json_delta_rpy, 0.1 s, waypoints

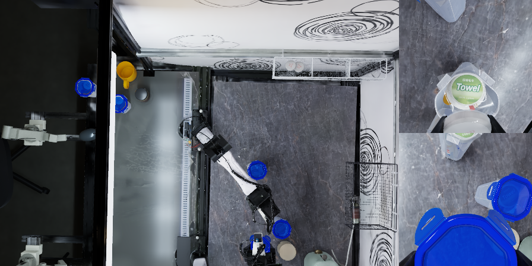R 272 -196 237, 17 38 -91, 98 6 20, 85. L 272 -8 186, 14 -22 -96, -89 -45 -3, 40. Camera 23 256 2016, -1 2 -100, 100 2 -1

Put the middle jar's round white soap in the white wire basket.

{"right": {"position": {"x": 0.2, "y": -0.6, "z": 0.4}, "rotation": {"roll": 0.3, "pitch": -0.1, "yaw": 0.4}, "grip": 0.84}, "left": {"position": {"x": -0.3, "y": 1.1, "z": 6.2}, "rotation": {"roll": -0.7, "pitch": -0.5, "yaw": 0.0}, "grip": 0.35}}
